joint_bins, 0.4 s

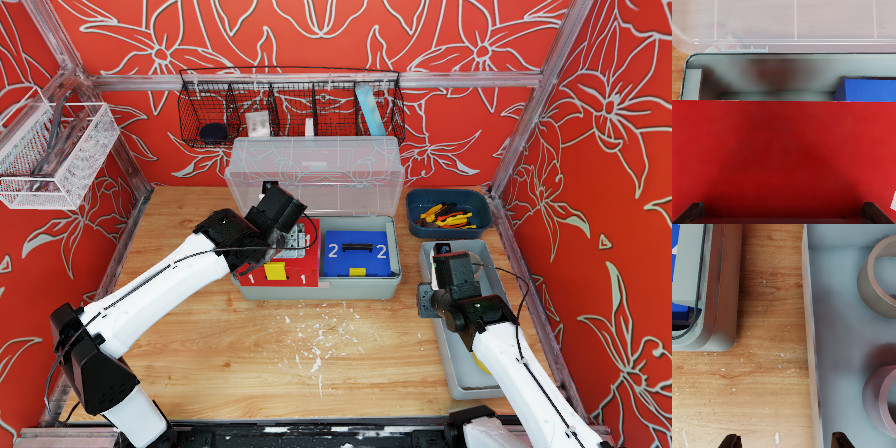R joints 13 58 45 -40 7 9, 276 -266 149, 61 1 -79, 1 -100 -1, 42. L joints -43 97 98 -57 -26 -35, 357 73 252, 66 0 -75, 0 -100 0, 80. Camera -132 -56 877, 64 1 -76, 0 -100 -1

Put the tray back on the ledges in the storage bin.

94 109 116 119 106 98 80 128 128 128 128 128 128 178
